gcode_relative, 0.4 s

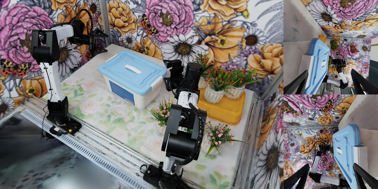R 373 -91 260, 50 85 -17, -10 -14 -99, 94. L 426 316 250, 47 -86 -19, 11 -16 98, 94. Camera -265 -341 810, 59 35 -73, 51 -86 0

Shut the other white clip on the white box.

T1 G91 G1 X-19.8 Y-16.4 Z59.0 A0.2 B-0.4 C0.2 S94.8
